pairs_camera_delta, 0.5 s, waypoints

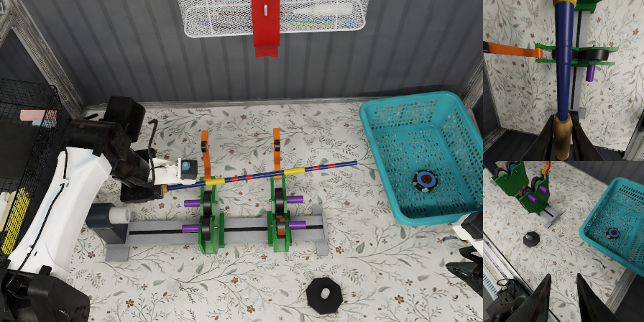R 381 174 681, -39 -2 92, 75 -59 30, 36. L -175 60 817, 24 39 89, 4 91 -41, 22. Camera 924, -7 -53 -85

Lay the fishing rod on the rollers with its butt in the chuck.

R: rotation rx=+0.1 ry=+0.0 rz=+0.0 grip=+1 | L: position x=+4 y=+43 z=+34 rotation rx=-11.4 ry=-5.3 rz=+5.5 grip=-22
